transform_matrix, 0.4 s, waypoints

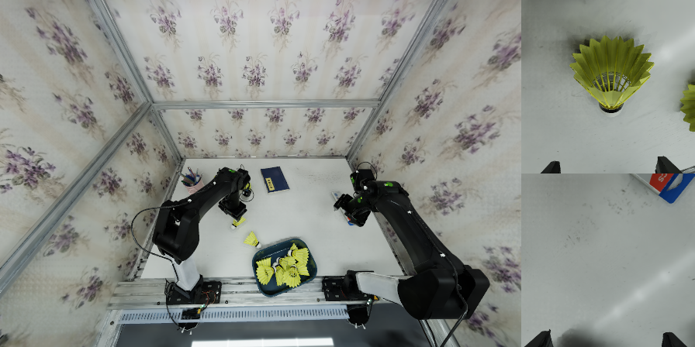R 245 -305 163, 18 1 -98, -70 -70 -13, 67. L 277 168 100, -12 9 -99, -59 -81 0, 58. Camera -58 53 791, 65 -2 -76, -2 -100 1
right matrix: 0.695 -0.697 0.177 0.245 -0.709 -0.705 0.012 -0.305 0.117 -0.134 -0.984 0.163; gripper: 0.067
left matrix: 0.798 -0.590 -0.123 0.277 -0.584 -0.807 0.089 0.168 -0.151 0.001 -0.988 0.100; gripper: 0.058

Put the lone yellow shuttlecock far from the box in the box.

right matrix: 0.690 -0.699 0.189 0.248 -0.712 -0.703 -0.003 -0.308 0.135 -0.132 -0.982 0.164; gripper: 0.068
